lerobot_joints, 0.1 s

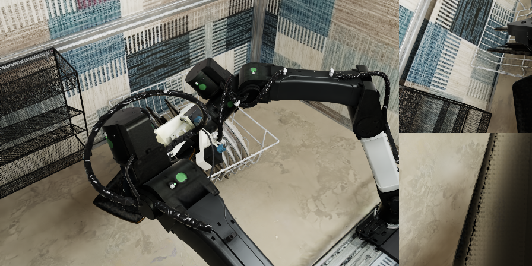R joints 44 118 119 -46 -25 -102, 351 127 256, 16 75 -64, 34 57 75, 8. L joints 3 60 81 -44 38 72, 295 218 413, 76 -57 -32, -54 -28 -79, 37. Camera -191 520 910, 57 -49 -66, -65 -76 1
{"right_j1.pos": 44.0, "right_j2.pos": 118.0, "right_j3.pos": 119.1, "right_j4.pos": -45.7, "right_j5.pos": -25.3, "right_j6.pos": -101.7, "right_grip.pos": 9, "left_j1.pos": 3.4, "left_j2.pos": 59.7, "left_j3.pos": 81.0, "left_j4.pos": -44.0, "left_j5.pos": 38.4, "left_j6.pos": 71.7, "left_grip.pos": 40}

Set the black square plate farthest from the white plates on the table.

{"right_j1.pos": 47.6, "right_j2.pos": 115.7, "right_j3.pos": 114.1, "right_j4.pos": -30.8, "right_j5.pos": -20.0, "right_j6.pos": -96.9, "right_grip.pos": 0, "left_j1.pos": -0.1, "left_j2.pos": 63.9, "left_j3.pos": 85.4, "left_j4.pos": -53.6, "left_j5.pos": 33.2, "left_j6.pos": 60.1, "left_grip.pos": 39}
